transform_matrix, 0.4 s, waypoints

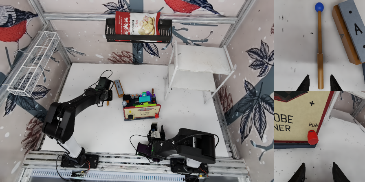R 199 -138 53, 94 -18 -29, -9 -95 29, 44. L 399 205 72, 51 4 -86, 7 -100 -1, 32. Camera -108 -19 932, 54 2 -84, 4 -100 0
right matrix: 0.325 -0.094 0.941 0.199 0.244 -0.953 -0.180 -0.138 0.914 0.288 -0.286 0.053; gripper: 0.044
left matrix: 0.860 0.066 0.506 0.399 0.051 -0.998 0.044 0.205 0.507 -0.012 -0.862 0.072; gripper: 0.032

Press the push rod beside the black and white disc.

right matrix: 0.325 -0.094 0.941 0.199 0.245 -0.952 -0.180 -0.139 0.913 0.290 -0.286 0.053; gripper: 0.045
left matrix: 0.854 0.069 0.516 0.400 0.056 -0.998 0.041 0.204 0.518 -0.006 -0.856 0.081
